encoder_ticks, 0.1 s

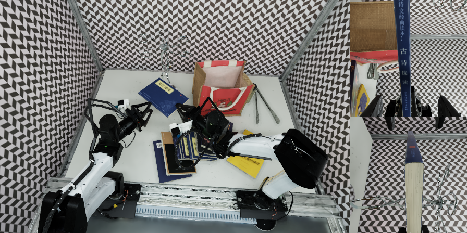R joints 51 90 40 50 1 -91, 295 57 236, 64 77 0, 0 1 100, 9. L joints -7 46 15 32 33 -89, 280 178 240, 76 -64 1, -1 0 100, 46. Camera -170 45 867, 55 3 -83, 6 -100 0
2629,3070,2506,2619,2054,1017,9,1968,2568,2221,2413,2423,1034,46

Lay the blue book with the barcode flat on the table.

2629,3070,2506,2618,2054,1017,0,1929,2667,2248,2502,2375,1024,35
